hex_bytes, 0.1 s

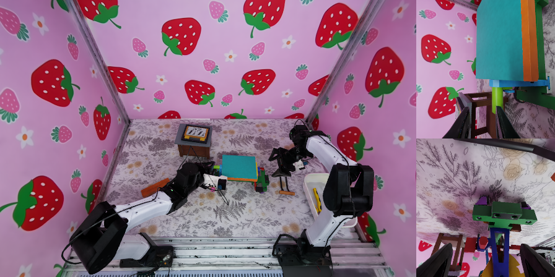R 293 770 462, -47 88 6, -2 6 -100, 82. L 12 718 433, 58 37 73, -3 90 -43, 29. Camera 885, -1 77 64, 100 1 0

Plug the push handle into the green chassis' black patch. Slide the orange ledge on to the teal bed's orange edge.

80B84C7F182C85D7360037A48068127B77B97D4AFF
